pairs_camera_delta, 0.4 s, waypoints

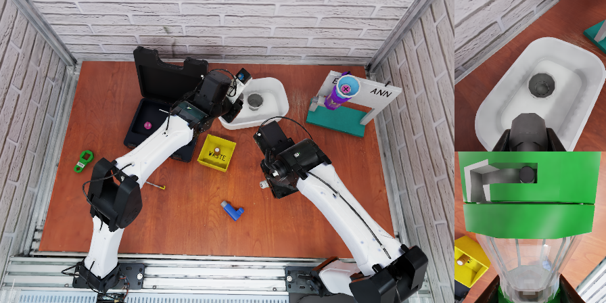R 131 79 762, 0 25 97, 37 90 -24, 44. L 27 -165 867, 47 -34 82, 71 69 -12, 31. Camera 911, 1 -34 -94

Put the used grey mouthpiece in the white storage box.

R: rotation rx=+0.1 ry=-0.1 rz=+0.0 grip=-44 | L: position x=-14 y=-22 z=+58 rotation rx=+3.6 ry=-8.3 rz=+1.8 grip=-31
